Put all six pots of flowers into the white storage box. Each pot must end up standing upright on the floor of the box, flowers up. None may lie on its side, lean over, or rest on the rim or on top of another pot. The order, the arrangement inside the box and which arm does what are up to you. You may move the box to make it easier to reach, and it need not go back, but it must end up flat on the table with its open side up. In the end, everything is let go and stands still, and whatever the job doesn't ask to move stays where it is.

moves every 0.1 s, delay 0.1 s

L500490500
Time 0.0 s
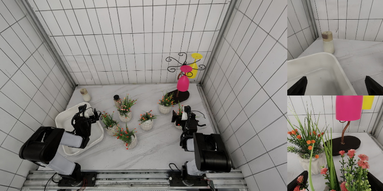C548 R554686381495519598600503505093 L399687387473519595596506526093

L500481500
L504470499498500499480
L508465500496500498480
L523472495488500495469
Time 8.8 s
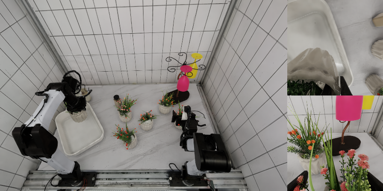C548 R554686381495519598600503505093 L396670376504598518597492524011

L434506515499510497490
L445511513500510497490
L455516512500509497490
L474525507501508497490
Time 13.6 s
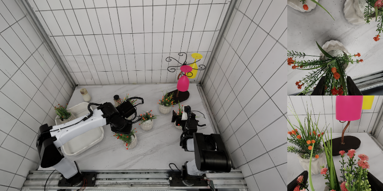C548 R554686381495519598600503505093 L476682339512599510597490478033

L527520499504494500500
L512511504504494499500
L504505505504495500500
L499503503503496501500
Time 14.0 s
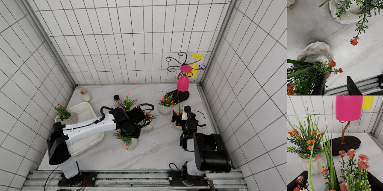C548 R554686381495519598600503505093 L483687339514598511597488481033

L498503502503497502500
L497503501502497503500
L496502501502498503500
L497502500502498503500
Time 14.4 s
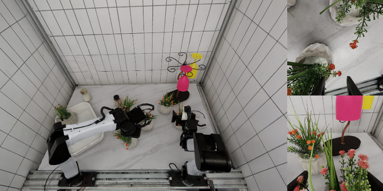C548 R554686381495519598600503505093 L483687339514598513598488482033

L497502500
L497502499
L497502499
L498502499
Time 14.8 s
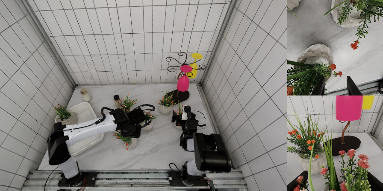C548 R554686381495519598600503505093 L483687340512598515598490484033

L499501499
hold
hold
hold
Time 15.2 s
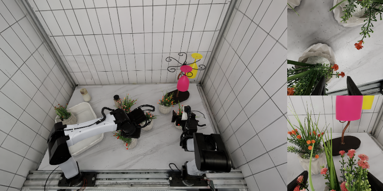C548 R554686381495519598600503505093 L482687339511598514598491484033

hold
L502508500
L502517500
L502529500
L504536501
L506531503501501497500
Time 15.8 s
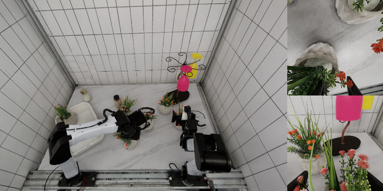C548 R554686381495519598600503505093 L480695338508599513598494484033

L508523505501501496500
L510510506502500495500
L509503505502500495500
L506501504501500496500
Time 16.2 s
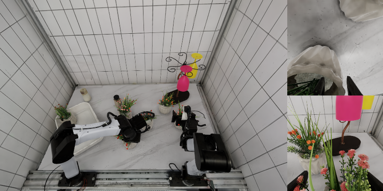C548 R554686381495519598600503505093 L481701339510599513598492484033

L504501502
L503500502
L503500502
L502500501500501499467
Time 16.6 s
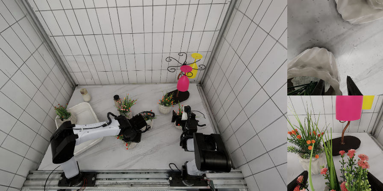C548 R554686381495519598600503505093 L482701339511598514598491484033

L501500500500501499467
L500499500500501500486
L499499500500501500489
L499495500500501500489
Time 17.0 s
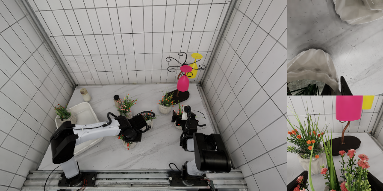C548 R554686381495519598600503505093 L483701339512598514598490484012

L499490500500501500488
L499481500
L500473499
L502467501
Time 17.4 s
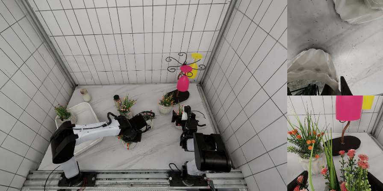C548 R554686381495519598600503505093 L481700338510599512598492483012

L504464503
L503470503502500497490
L502477501
L502481501
